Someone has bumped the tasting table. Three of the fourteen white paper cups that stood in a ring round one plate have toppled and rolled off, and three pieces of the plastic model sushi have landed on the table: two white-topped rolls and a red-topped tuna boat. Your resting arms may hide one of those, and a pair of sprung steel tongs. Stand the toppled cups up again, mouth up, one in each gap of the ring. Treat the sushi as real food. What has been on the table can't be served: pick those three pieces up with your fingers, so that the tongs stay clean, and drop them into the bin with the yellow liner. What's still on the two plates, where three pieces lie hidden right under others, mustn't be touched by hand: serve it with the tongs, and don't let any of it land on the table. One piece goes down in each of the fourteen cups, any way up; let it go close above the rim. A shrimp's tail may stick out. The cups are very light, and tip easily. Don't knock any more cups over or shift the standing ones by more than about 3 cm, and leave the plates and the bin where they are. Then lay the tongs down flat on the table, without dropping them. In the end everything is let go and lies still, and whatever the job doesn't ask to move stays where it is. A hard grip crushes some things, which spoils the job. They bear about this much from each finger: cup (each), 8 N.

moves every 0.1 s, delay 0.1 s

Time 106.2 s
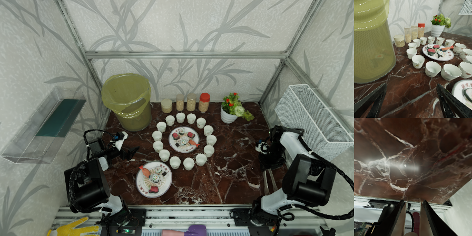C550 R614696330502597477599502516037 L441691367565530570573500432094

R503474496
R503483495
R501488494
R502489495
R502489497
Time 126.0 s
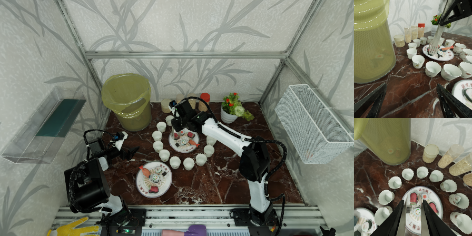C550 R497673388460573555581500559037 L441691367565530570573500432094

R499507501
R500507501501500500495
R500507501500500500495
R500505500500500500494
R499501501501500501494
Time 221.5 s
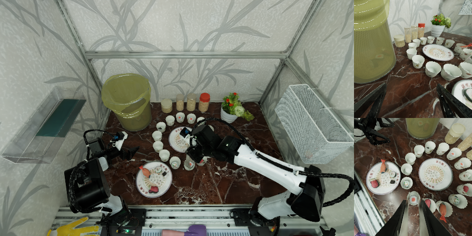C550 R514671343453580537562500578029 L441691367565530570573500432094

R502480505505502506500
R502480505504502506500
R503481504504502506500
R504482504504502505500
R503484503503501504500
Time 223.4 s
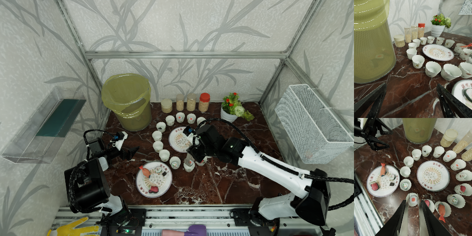C550 R515668345450576542565501576029 L441691367565530570573500432094

R499501496
R499502496
R500501497
R500501498
R501500499500500499514
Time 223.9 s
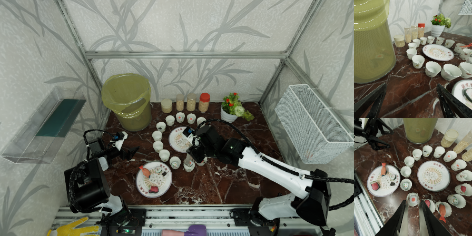C550 R515668344449575542564500577029 L441691367565530570573500432094

R500501499500500499505
hold
R501501500499500499495
hold
hold
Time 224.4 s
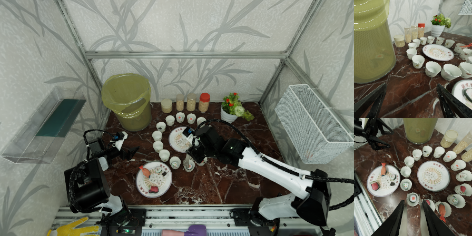C550 R515668344450575542564500577035 L441691367565530570573500432094

hold
hold
hold
R501494498
R502488497498499498500
R498482496
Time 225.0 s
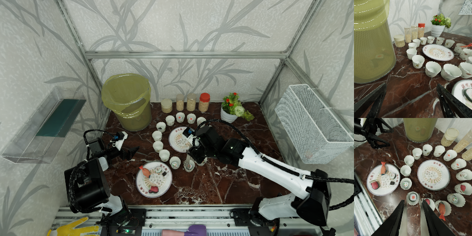C550 R515667343451577541564500577035 L441691367565530570573500432094

R493479495499498499500
R482488489499494500500
R472497482499490500500
R460504473499486499500
R451504468499484499500
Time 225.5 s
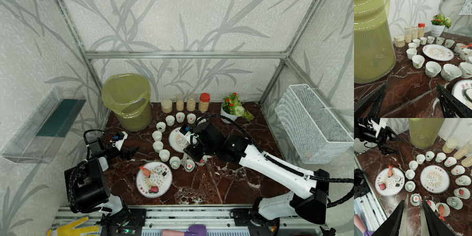C550 R508660339447575538558500581035 L441691367565530570573500432094

R444502463500481499500
R441501461500480499500
R442502460500479499500
R442502459500478499500
R447504461500479499500
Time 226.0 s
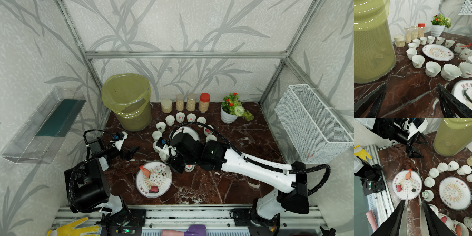C550 R485659324439576524536500593035 L441691367565530570573500432094

R451504464500481499500
R461506472500484499500
R468508478500487500500
R478515486500491501500
R484518491500494502500
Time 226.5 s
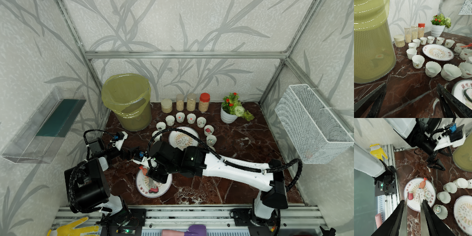C550 R471661314436576513520500598035 L441691367565530570573500432094

R489523494500496501500
R494530494500496499500
R495524494500496499500
R494515495500496500500
R493506496500497501500
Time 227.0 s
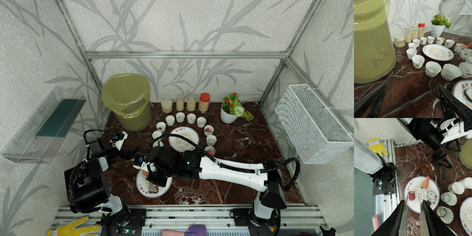C550 R470667313437577512520500598035 L441691367565530570573500432094

R493505496500497502500
R493506495500497501500
R494506495500497501500
R495507496500497500500
R497507497
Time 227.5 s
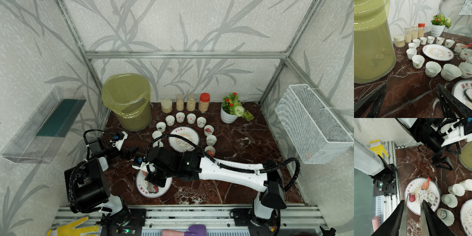C550 R469667312435575512518500598035 L441691367565530570573500432094

R499507499
R500504499
hold
hold
hold
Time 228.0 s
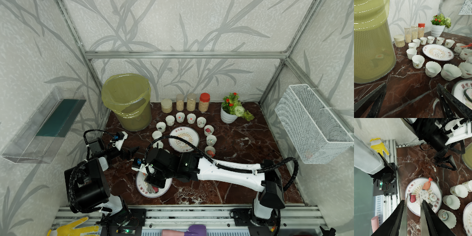C550 R469669312436576511517500599035 L441691367565530570573500432094

R498501499
R496503498500500501500
R496506498
R497508499
R498510501
R499510501
R500510501
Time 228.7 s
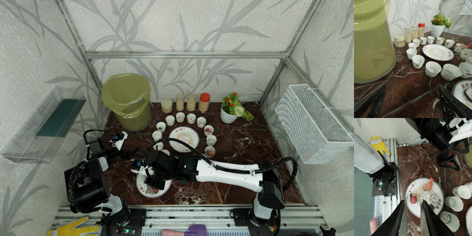C550 R468672311436576510516500599035 L441691367565530570573500432094

R501511501
R500506501
hold
R501500503
R501501505
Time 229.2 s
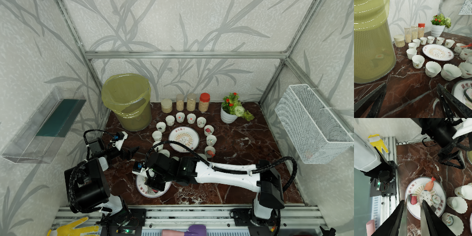C550 R468675311435575510516500599035 L441691367565530570573500432094

R502502507
R503504509
R503504507
R503504506
R504504506
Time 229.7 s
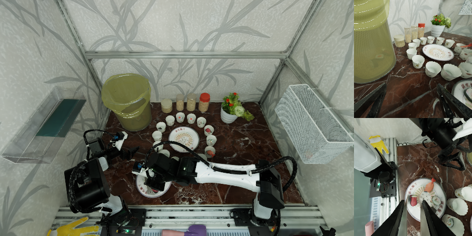C550 R467675311434574510515500599035 L441691367565530570573500432094

R504503505
R504503505500501498495
R504504506499501498495
R504503505500501498494
R504503504500501498494
R503502501500501498495
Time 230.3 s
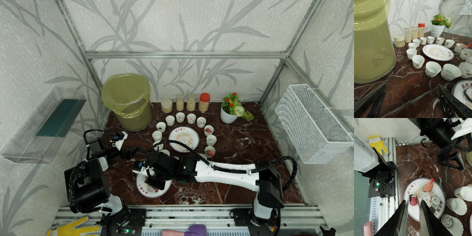C550 R467676313434575510515500599030 L441691367565530570573500432094

R503502500500500498495
R502502500
R502502500500500498507
R502502500
R505496499499500497500
R507491499499501496500
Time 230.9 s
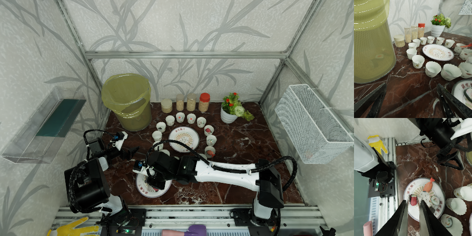C550 R468676313435575510515500599029 L441691367565530570573500432094

R507481499499501496500
R505471499499501497500
R500463504
R498459507501502502500
R499467518501505504500
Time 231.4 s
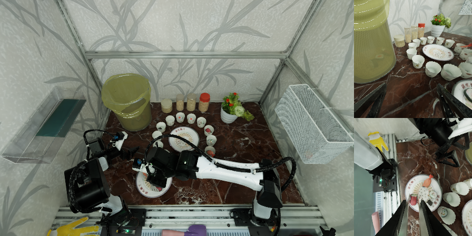C550 R470667313440579509516501599029 L441691367565530570573500432094

R501474527502509505500
R506483543502513505500
R508485553502516505500
R510485564501520505500
R511484569501522505500
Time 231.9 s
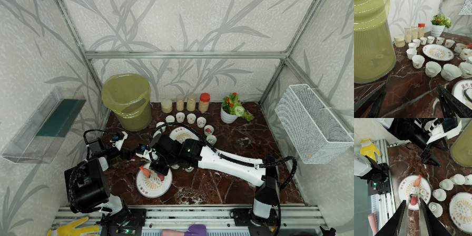C550 R474664328442579518529500596029 L441691367565530570573500432094

R510484567502522505500
R510484564502521505500
R507486554502517505500
R504487546503515506500
R500491532503510506500
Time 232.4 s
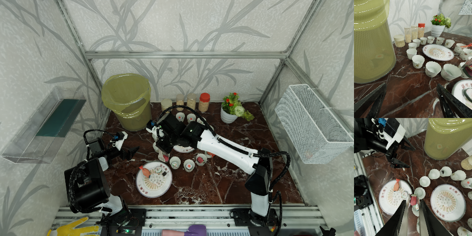C550 R480663352447579531551500586029 L441691367565530570573500432094

R496493523504507507500
R494498514504505507500
R494503510503504506500
R495501508503503505500
R495490508504503506500
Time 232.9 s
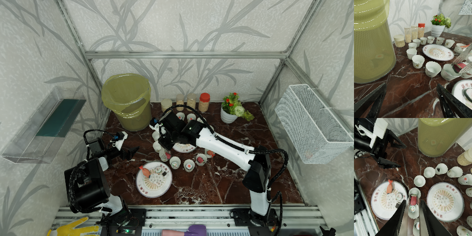C550 R482669355450581532554500584029 L441691367565530570573500432094

R493484509505503508500
R493485509505503507500
R494485509504503507500
R495485508504503507500
R495486507504503506500
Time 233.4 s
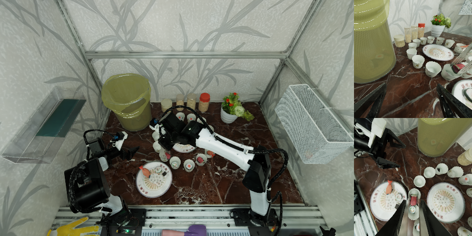C550 R481668356449579533555500584029 L441691367565530570573500432094

R497488505503502505500
R498488502502501504500
R499490500502501503500
R501492499
R502493499
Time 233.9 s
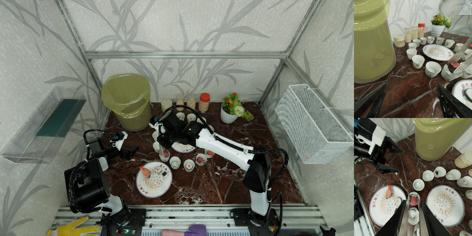C550 R480666358447576537557500582029 L441691367565530570573500432094

R501495498
R500498499
hold
R499502499
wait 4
R500504501
R500507503499499499500
R499507502
R499507502
R499507502
R499507502
R499507502499499499514
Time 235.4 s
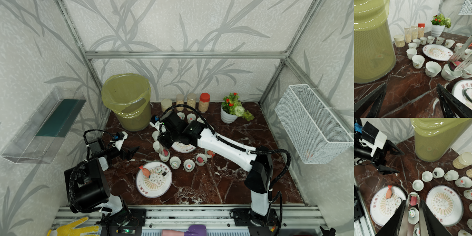C550 R480665358446575537557500582029 L441691367565530570573500432094

R499507502499499499505
R499506502
R499506502499499499495
R499506501
R498506500
